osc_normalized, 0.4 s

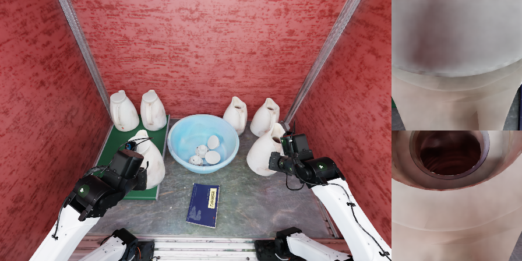R 263 -277 261, 62 -9 -78, -20 -98 -5, 24. L 196 248 283, 67 -2 -74, -2 -100 0, 24. Camera -125 66 867, 67 -3 -74, -2 -100 3

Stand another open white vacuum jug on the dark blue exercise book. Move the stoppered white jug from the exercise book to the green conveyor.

[-0.202, 0.213, -0.035, 0.011, 0.022, 0.050, 1.00, 0.215, 0.181, 0.047, 0.027, -0.042, 0.060, 1.00]
